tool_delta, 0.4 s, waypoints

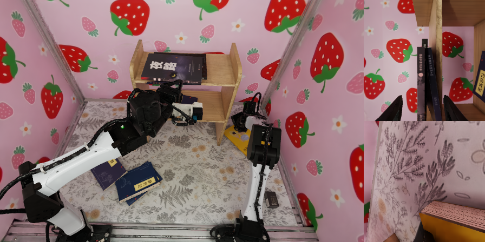R 329 859 699, -5 79 61, 39 58 -72, 0. L -4 417 479, 44 2 90, -2 100 -2, 54. Camera 872, 1 77 64, 100 -1 0

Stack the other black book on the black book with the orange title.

R491567454493498501500 L500500500501499499499
